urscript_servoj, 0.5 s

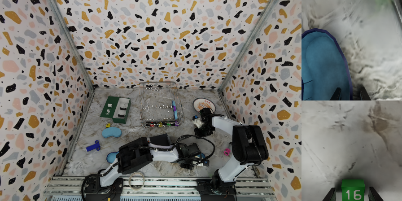R joints 4 100 56 -43 -2 -14, 296 -281 16, 7 3 -100, 32 -95 -1, 41. L joints -75 124 82 -17 6 31, 123 -193 19, 4 -53 -85, -95 24 -20, 23. Camera -110 67 870, 64 -1 -77, 1 -100 2
servoj([0.0689, 1.7487, 0.9721, -0.7435, -0.0264, -0.2501]) # right
rq_move(143) # right
servoj([-1.3023, 2.1669, 1.4340, -0.2937, 0.1081, 0.5414]) # left
rq_move(191) # left

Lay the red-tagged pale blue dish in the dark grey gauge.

rq_move(214) # right
servoj([-1.0578, 1.8150, 1.1723, -0.3717, 0.3087, 0.6186]) # left
rq_move(170) # left
